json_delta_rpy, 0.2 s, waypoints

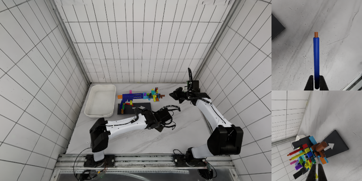R 398 -209 235, 57 53 -63, -49 -40 -77, 3. L 196 -94 170, 34 -33 -88, -63 -77 4, 6. Camera -120 61 893, 65 0 -76, 0 -100 0

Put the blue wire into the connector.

{"right": {"position": {"x": -46.7, "y": 25.5, "z": 56.7}, "rotation": {"roll": -3.5, "pitch": -4.2, "yaw": 13.6}, "grip": 0.13}, "left": {"position": {"x": 23.9, "y": 31.0, "z": 52.3}, "rotation": {"roll": -5.0, "pitch": -8.2, "yaw": -7.2}, "grip": 0.00}}
